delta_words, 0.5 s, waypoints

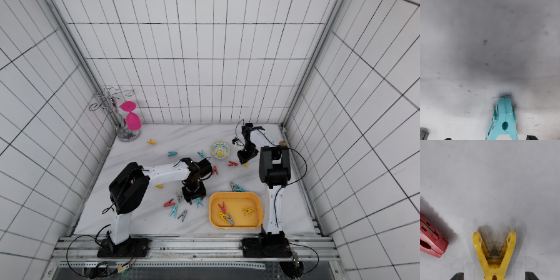R 200 854 564, -5 100 2, 81 3 58, 45. L -67 855 334, 10 98 -20, 94 -2 34, 49. Camera 887, 0 77 64, 100 0 0

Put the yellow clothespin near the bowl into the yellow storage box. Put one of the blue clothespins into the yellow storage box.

R down 14 away 2 tipright 1 close 1 L right 8 down 16 near 2 tipaway 1 tipright 1 open 1
